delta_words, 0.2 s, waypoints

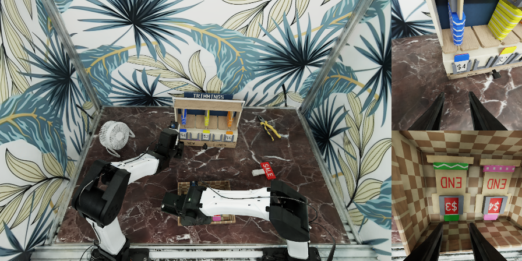R 21 834 247, 6 98 18, 100 -7 6, 43. L -70 789 550, 20 63 75, 97 -2 -24, 41. Camera 879, 2 78 62, 100 -2 0

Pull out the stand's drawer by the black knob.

R right 1 up 42 away 3 ccw 1 tipleft 1 open 1 L right 0 open 1
